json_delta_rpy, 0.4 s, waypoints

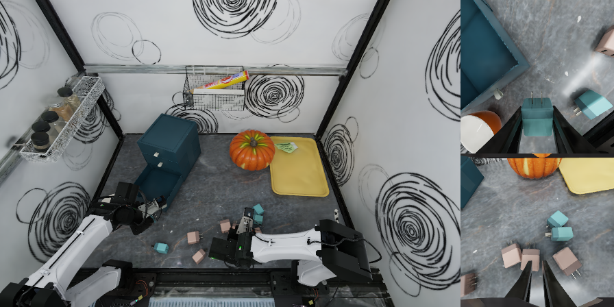R 171 -108 87, 72 -7 -69, -20 -97 -11, 17. L 206 255 91, 30 -16 -94, -80 -57 -16, 41. Camera -122 -52 887, 64 -1 -77, -1 -100 1

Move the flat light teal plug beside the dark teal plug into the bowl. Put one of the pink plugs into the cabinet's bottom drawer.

{"right": {"position": {"x": -9.0, "y": -40.0, "z": 10.9}, "rotation": {"roll": -2.2, "pitch": 3.2, "yaw": 23.8}, "grip": 0.53}, "left": {"grip": 0.00}}
